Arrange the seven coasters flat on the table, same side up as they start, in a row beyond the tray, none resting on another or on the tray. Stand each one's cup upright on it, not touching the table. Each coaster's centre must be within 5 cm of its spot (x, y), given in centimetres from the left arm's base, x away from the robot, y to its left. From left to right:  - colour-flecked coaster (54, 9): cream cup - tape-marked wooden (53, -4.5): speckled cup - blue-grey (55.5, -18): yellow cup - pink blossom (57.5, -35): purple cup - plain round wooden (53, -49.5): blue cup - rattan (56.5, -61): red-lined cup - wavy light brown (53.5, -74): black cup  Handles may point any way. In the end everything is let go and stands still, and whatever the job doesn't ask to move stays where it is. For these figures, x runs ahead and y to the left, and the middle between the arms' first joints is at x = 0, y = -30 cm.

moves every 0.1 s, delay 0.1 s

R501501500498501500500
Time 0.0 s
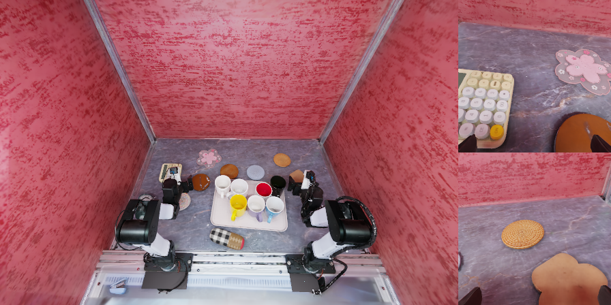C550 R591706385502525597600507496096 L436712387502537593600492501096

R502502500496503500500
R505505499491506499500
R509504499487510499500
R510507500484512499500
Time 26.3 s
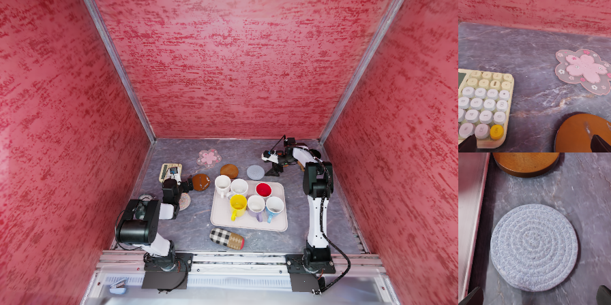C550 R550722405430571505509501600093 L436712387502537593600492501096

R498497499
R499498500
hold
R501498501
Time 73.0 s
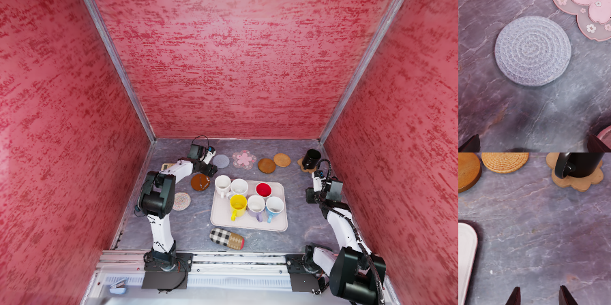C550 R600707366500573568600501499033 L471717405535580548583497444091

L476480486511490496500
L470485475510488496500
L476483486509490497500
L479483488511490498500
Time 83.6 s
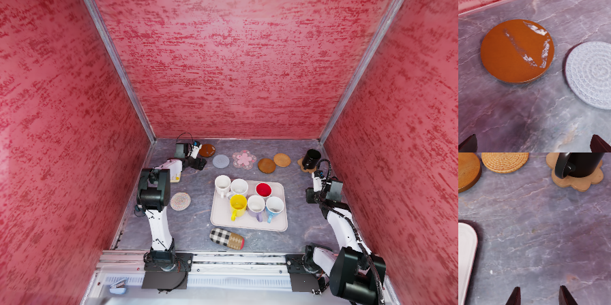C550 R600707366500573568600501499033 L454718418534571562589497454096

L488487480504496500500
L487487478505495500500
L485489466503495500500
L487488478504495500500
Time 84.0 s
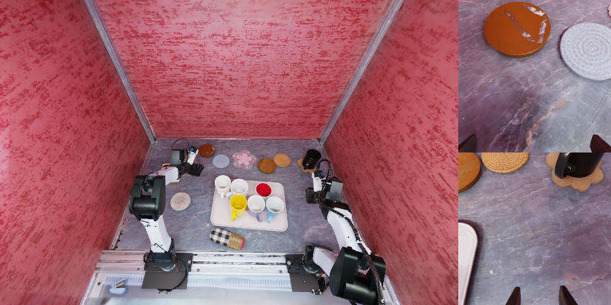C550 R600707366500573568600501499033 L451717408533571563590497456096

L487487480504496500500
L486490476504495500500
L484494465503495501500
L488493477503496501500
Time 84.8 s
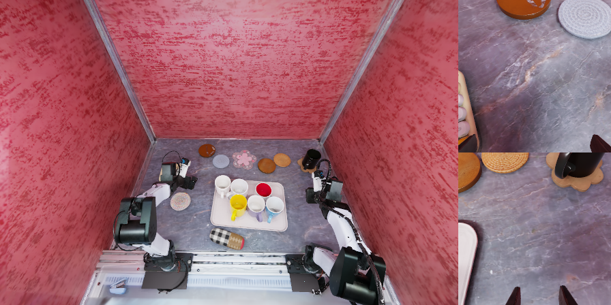C550 R600707366500573568600501499033 L444715387528570566593498463096

L491496477502498500500
L492499472502499500500
L489503460500498500500
L492502472
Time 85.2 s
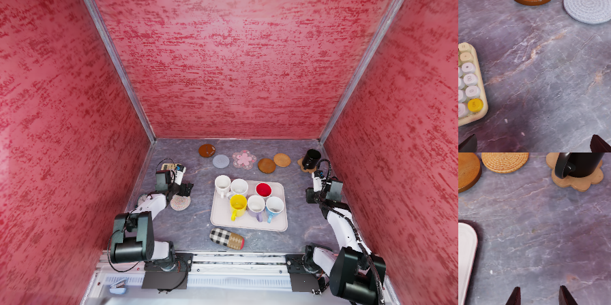C550 R600707366500573568600501499033 L440715377525569568594498467096

L493503472
L493508468499500500500
L491512457498499500500
L495508469
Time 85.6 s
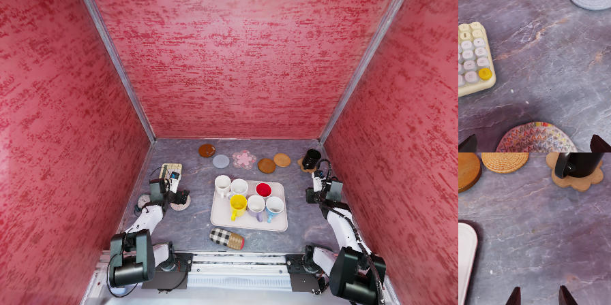C550 R600707366500573568600501499033 L436715367523568570595499470096

L496509474
L497511476498501499500
L497514472497501499500
L499511475
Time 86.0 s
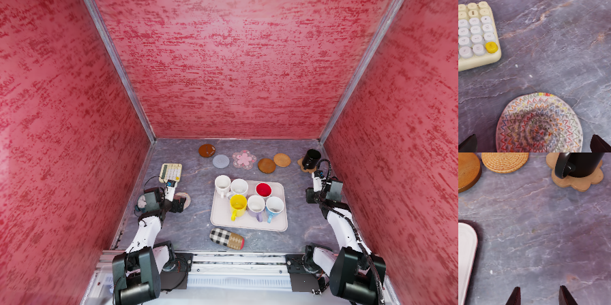C550 R600707366500573568600501499033 L433717359521567571596500472096

L500508480498502499500
L501508484498502499500
L502508486497502499500
L502508488497502499500
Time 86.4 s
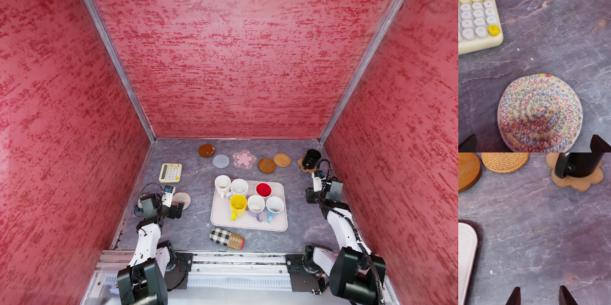C550 R600707366500573568600501499033 L431719353520567571596500473096

L502508488
L502508488
L502508488
L503506491
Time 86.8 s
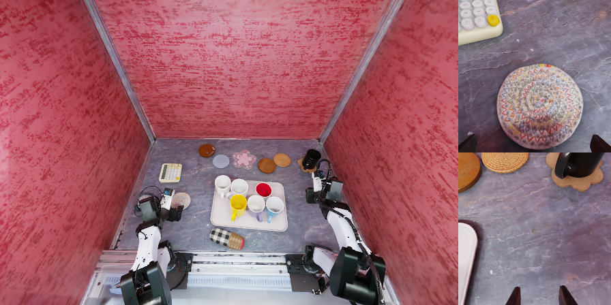C550 R600707366500573568600501499033 L431721350519568571596500473096

L503505494
L504504496
L503503497
L503504497
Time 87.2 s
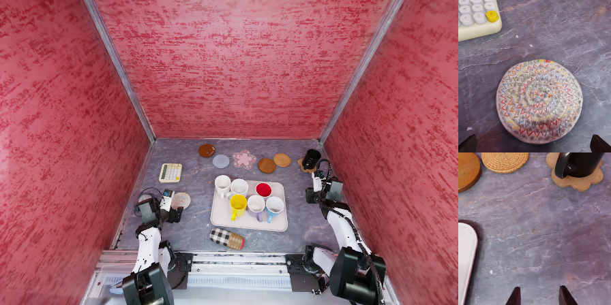C550 R600707366500573568600501499033 L431721349520568571596500473096

L503504497
L503503497
L502502498
L501501499
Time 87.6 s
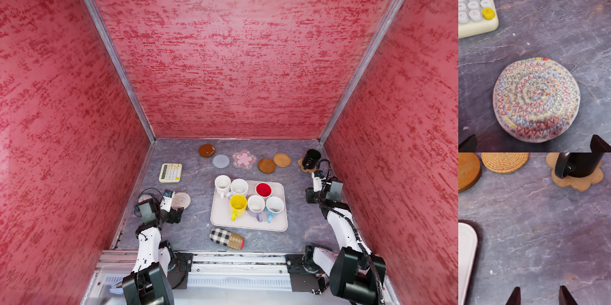C550 R600707366500573568600501499033 L431722349521569570596499472096

hold
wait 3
L500506501
L500513501500499500500
L500521502
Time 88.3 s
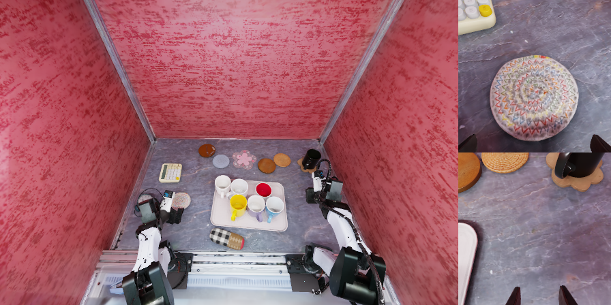C550 R600707366500573568600501499033 L432723348522569569596498471096

L499523505503499501500
L497517507505499502500
L495508508507498503500
L497505503503498501500
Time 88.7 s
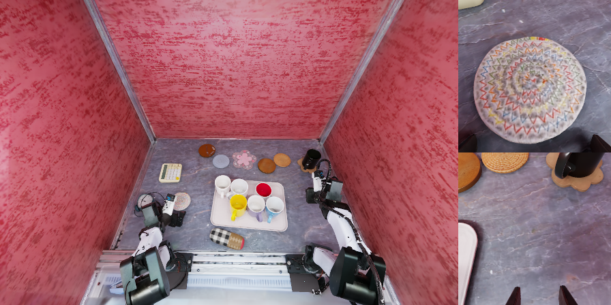C550 R600707366500573568600501499033 L432731348523569569596498471096

L499506499
L499506497
L499506497498498499500
L494504506499494501500
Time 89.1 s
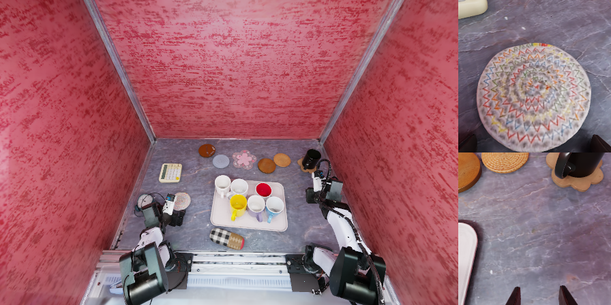C550 R600707366500573568600501499033 L432731349522567571595500470096

L489502515500490502500
L490499526501486503500
L493498532502483503500
L497498535502480502500
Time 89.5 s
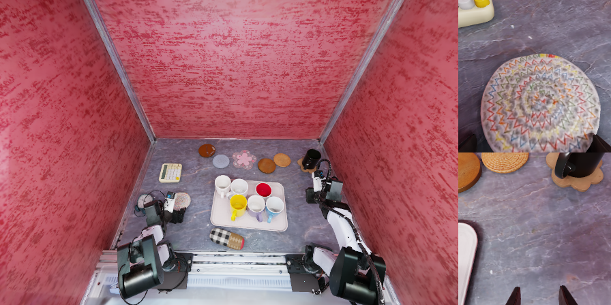C550 R600707366500573568600501499033 L432731354520566573597500474096

L498499535502477502500
L501503534501475502500
L502505533500474501500
L503509532498474502500
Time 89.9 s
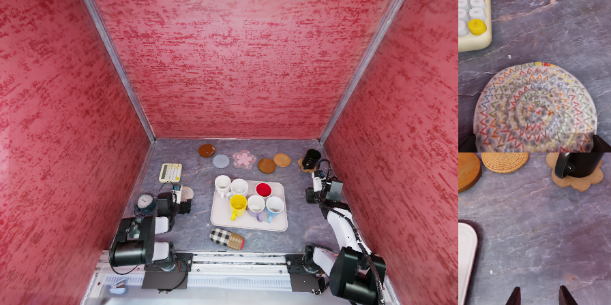C550 R600707366500573568600501499033 L437731365511564576599500485096

L503513529496473503500
L503514530494474503500
L503516529493474503500
L500500500500500500500
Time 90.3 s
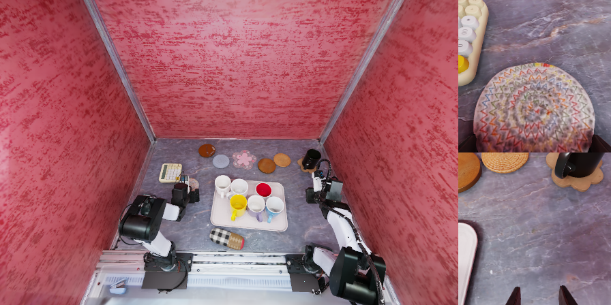C550 R600707366500573568600501499033 L443730377501563578600500499096

L500500500500500500500
L496501481500504500500
L500501493
L502497497498501500500
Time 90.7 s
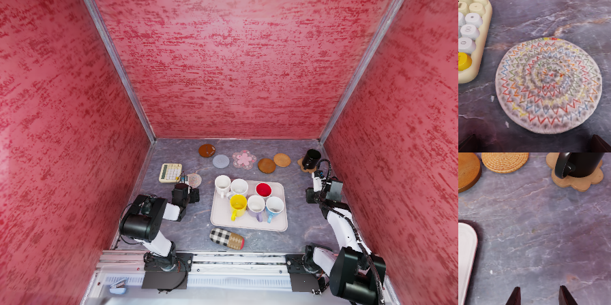C550 R600707366500573568600501499033 L443731377500563578600500501096

L502493495497501500500
L502484491494501500500
L501474489494501501500
L501472492495500501500
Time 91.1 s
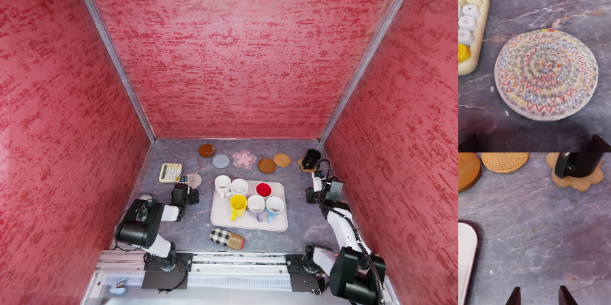C550 R600707366500573568600501499033 L443729374501566575600499499096

L501477494495500501500
L500491495495500501500
L500497497496499501500
L501495501
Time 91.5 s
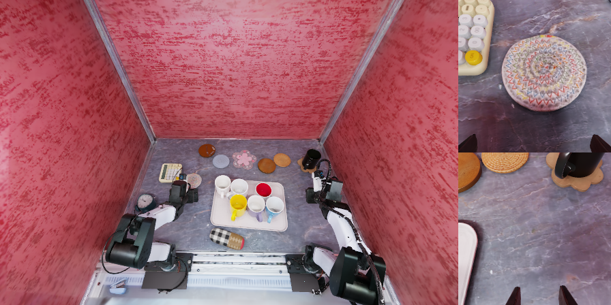C550 R600707366500573568600501499033 L443724371501570572600500499096

L501491505
L501488508504499500500
L501487509504499500500
L501487509504499500500
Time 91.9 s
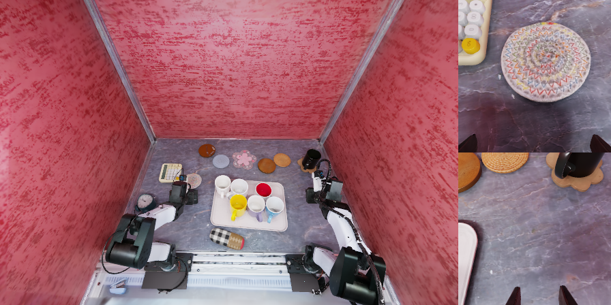C550 R600707366500573568600501499033 L443725370501572569600500499096

L500490507504499500500
L500494503
hold
hold
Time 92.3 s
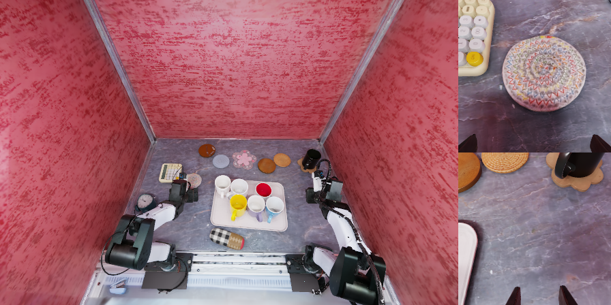C550 R600707366500573568600501499033 L443722372501570571600500499096

hold
hold
hold
L502501503501498500500
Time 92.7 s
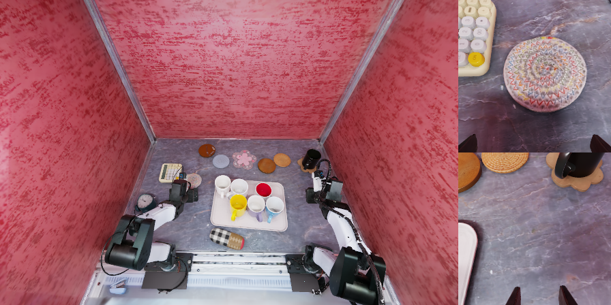C550 R600707366500573568600501499033 L443722372500570572600500500096

L504501507502496500500
L508502515503490500500
L510503522504485500500
L509504525505483500500
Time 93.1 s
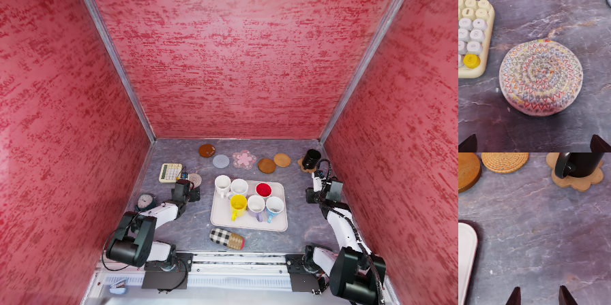C550 R600707366500573568600501499033 L446723374497569572600501503096

L504505524506483500500
L498515516505486500500
L495524509503490501500
L494524503502494501500
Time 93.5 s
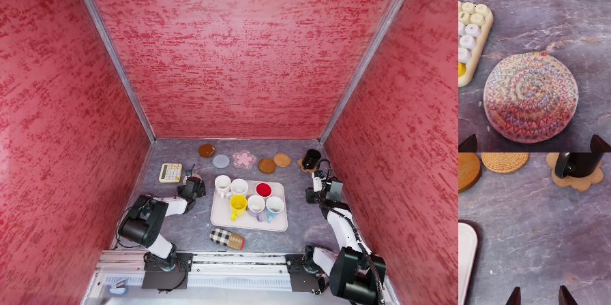C550 R600707366500573568600501499033 L449726380488566574599501515096

L495520498502497501500
L496513496
L497509497
L498507498
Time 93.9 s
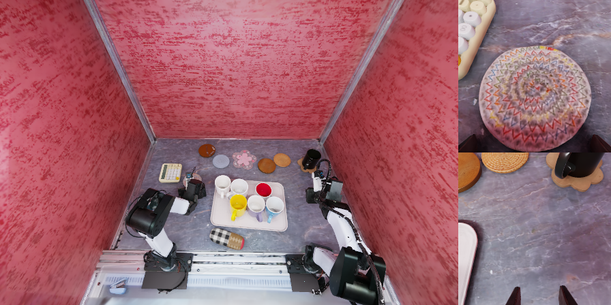C550 R600707366500573568600501499033 L448730381486564575598500519096

L497509496
L494513499496498502500
L490517503494497502500
L489516514494494503500
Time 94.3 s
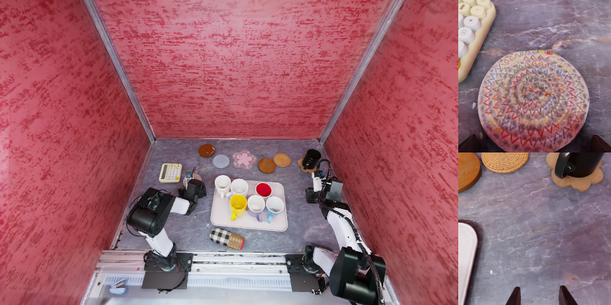C550 R600707366500573568600501499033 L448730382485563576598500519096

L490514521494492503500
L490515527493488503500
L490516528492486503500
L490517530491484504500
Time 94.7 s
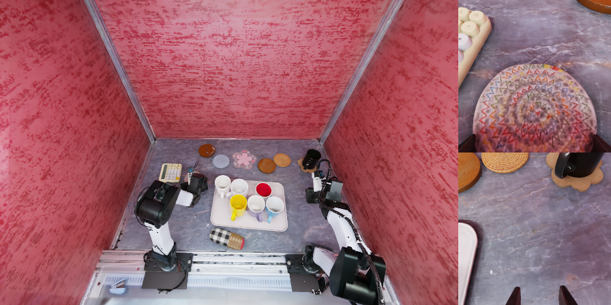C550 R600707366500573568600501499033 L449731392480562576597500526096

L489517530491483504500
L486518529491481504500
L483518528491480504500
L482518513491485504500
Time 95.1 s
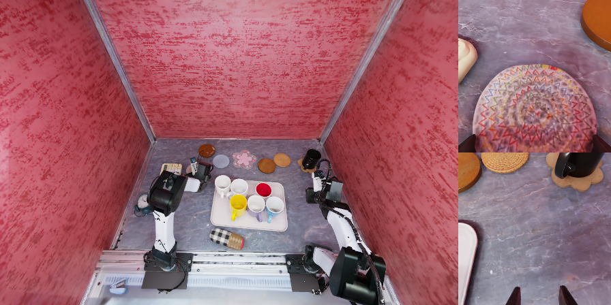C550 R600707366500573568600501499033 L449731407469562572592500540096

L478518510490485504500
L474518512490483504500
L470518521491480503500
L467519520491478503500
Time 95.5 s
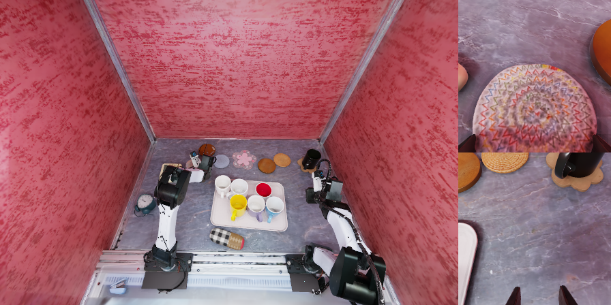C550 R600707366500573568600501499033 L447731417459563566585500553096

L463519514489478504500
L462520511488478503500
L459519509488478503500
L457518509489478502500
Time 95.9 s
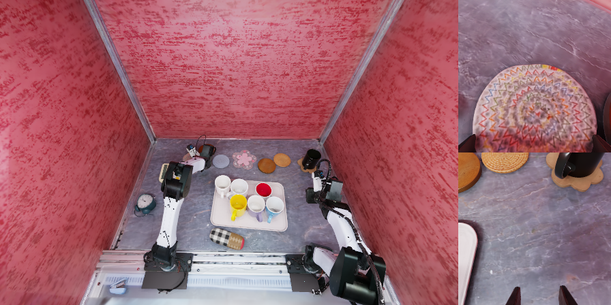C550 R600707366500573568600501499033 L440730430447563557573499569096

L461516507491481501500
L467513504492485500500
L478511497492491501500
L488509494493495501500
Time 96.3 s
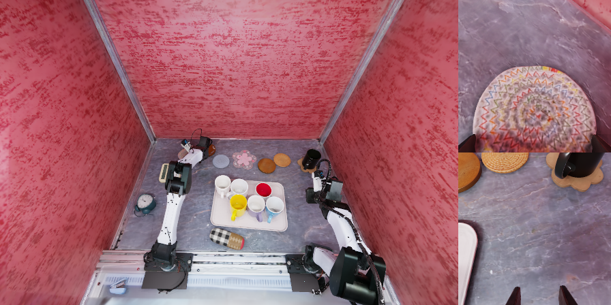C550 R600707366500573568600501499033 L432730438440564548560496580096

L495505489493497502500
L499502488493498502500
L502490486493498502500
L503476486494498503500
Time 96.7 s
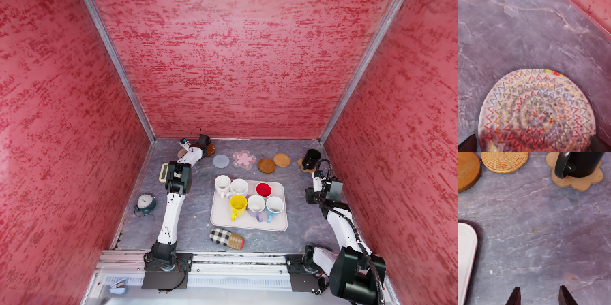C550 R600707366500573568600501499033 L431728438439565546558496581096

L503472487494499503500
L501471489495499503500
L497478489496499503500
L494482490496499503500
